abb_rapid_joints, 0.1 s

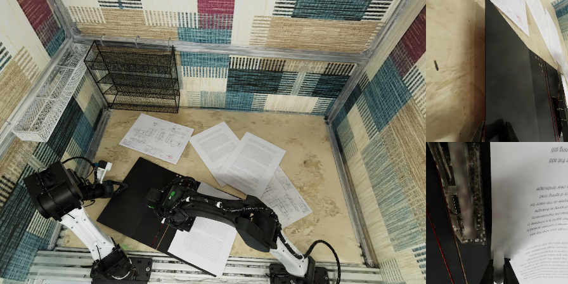R joints 71 131 108 -66 0 91, 149 117 43, -1 2 -100, -34 -94 -2, 8. L joints 41 118 58 -48 60 54, 298 374 24, 45 -75 -49, -26 -63 73, 18. Camera -110 11 967, 57 0 -82, 4 -100 3
T_ROB_R: MoveAbsJ [71.5,130.8,108.1,-65.9,-0.1,90.6], vmax, fine, tool0;
T_ROB_R: g_MoveTo 8.3;
T_ROB_L: MoveAbsJ [41.3,118.1,57.8,-47.6,59.8,54.0], vmax, fine, tool0;
T_ROB_L: g_MoveTo 17.9;

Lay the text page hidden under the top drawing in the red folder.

T_ROB_R: MoveAbsJ [71.8,135.1,112.9,-68.5,0.4,91.0], vmax, fine, tool0;
T_ROB_R: g_MoveTo 0.0;
T_ROB_L: g_MoveTo 13.8;
